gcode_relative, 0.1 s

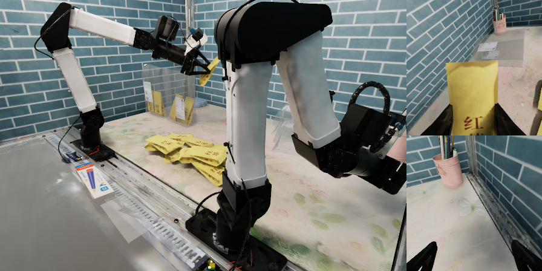R 347 -468 96, 89 -26 -37, -31 -95 -10, 92. L 376 102 268, 68 -63 -37, -73 -58 -37, 50. Camera -292 -502 377, 67 63 -39, 68 -73 0

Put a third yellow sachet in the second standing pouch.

T2 G91 G1 X2.6 Y11.1 Z9.6 A-2.8 B-2.4 C2.0 S39.3
